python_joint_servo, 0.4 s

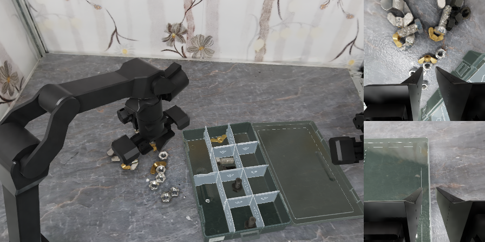R joints -24 93 55 -31 -24 -31, 345 -380 65, 47 24 -85, 24 -96 -14, 22. L joints -34 111 88 -66 0 -77, 303 102 77, 0 0 -100, 69 -72 0, 21. Camera -120 2 701, 64 5 -76, 8 -100 0
right.servo_j([-0.417, 1.622, 0.967, -0.540, -0.416, -0.534])
right.gripper.move(0.022)
left.servo_j([-0.588, 1.941, 1.532, -1.158, 0.000, -1.350])
left.gripper.move(0.021)

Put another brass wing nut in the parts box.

right.gripper.move(0.023)
left.servo_j([-0.588, 1.961, 1.454, -1.060, 0.000, -1.351])
left.gripper.move(0.026)
